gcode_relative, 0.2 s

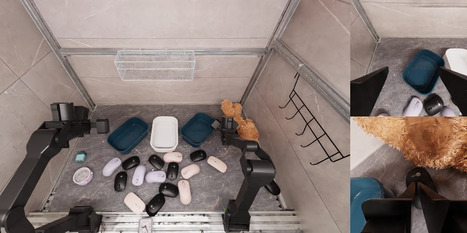R 476 -379 54, 69 -30 -65, -59 -75 -29, 6. L 356 305 283, 76 -1 -65, 0 -100 1, 86. Camera -48 -56 803, 65 -1 -76, -1 -100 0

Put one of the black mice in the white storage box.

T1 G91 G1 X0.3 Y0.1 Z-8.5 A0.0 B0.0 C0.0 S6.8
